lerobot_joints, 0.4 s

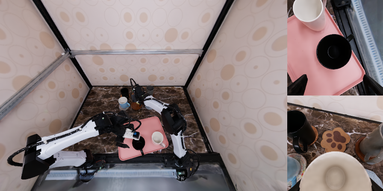R joints 36 120 95 -21 18 14, 486 -17 131, 71 14 -69, 23 -97 4, 81. L joints -56 78 62 -54 24 47, 107 22 162, -16 -49 -86, -95 30 1, 95. Camera -61 -58 798, 64 -1 -77, -1 -100 0
{"right_j1.pos": 35.8, "right_j2.pos": 120.5, "right_j3.pos": 95.2, "right_j4.pos": -21.3, "right_j5.pos": 17.6, "right_j6.pos": 14.1, "right_grip.pos": 85, "left_j1.pos": -56.0, "left_j2.pos": 78.1, "left_j3.pos": 62.3, "left_j4.pos": -54.4, "left_j5.pos": 23.9, "left_j6.pos": 46.8, "left_grip.pos": 99}

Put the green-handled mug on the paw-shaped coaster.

{"right_j1.pos": 34.8, "right_j2.pos": 122.3, "right_j3.pos": 100.8, "right_j4.pos": -19.9, "right_j5.pos": 14.8, "right_j6.pos": 12.5, "right_grip.pos": 70, "left_j1.pos": -58.3, "left_j2.pos": 79.8, "left_j3.pos": 59.8, "left_j4.pos": -50.1, "left_j5.pos": 20.8, "left_j6.pos": 43.5, "left_grip.pos": 100}
